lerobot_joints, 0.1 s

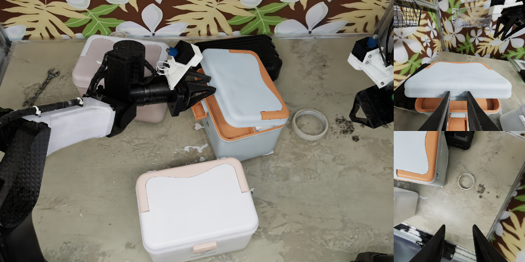R joints -10 79 84 -77 -12 -32, 287 -312 240, 32 15 -93, 40 -92 -1, 49. L joints -26 107 64 25 45 12, 395 -22 197, 27 -93 -24, -96 -28 1, 31. Camera -98 16 789, 54 -2 -84, -3 -100 0
{"right_j1.pos": -10.4, "right_j2.pos": 78.8, "right_j3.pos": 83.8, "right_j4.pos": -76.8, "right_j5.pos": -12.4, "right_j6.pos": -31.5, "right_grip.pos": 51, "left_j1.pos": -25.9, "left_j2.pos": 106.7, "left_j3.pos": 64.0, "left_j4.pos": 25.3, "left_j5.pos": 45.5, "left_j6.pos": 12.3, "left_grip.pos": 32}

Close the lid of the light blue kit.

{"right_j1.pos": -10.4, "right_j2.pos": 78.8, "right_j3.pos": 83.8, "right_j4.pos": -76.8, "right_j5.pos": -12.4, "right_j6.pos": -31.5, "right_grip.pos": 50, "left_j1.pos": -24.9, "left_j2.pos": 108.8, "left_j3.pos": 62.3, "left_j4.pos": 29.9, "left_j5.pos": 48.3, "left_j6.pos": 12.8, "left_grip.pos": 29}
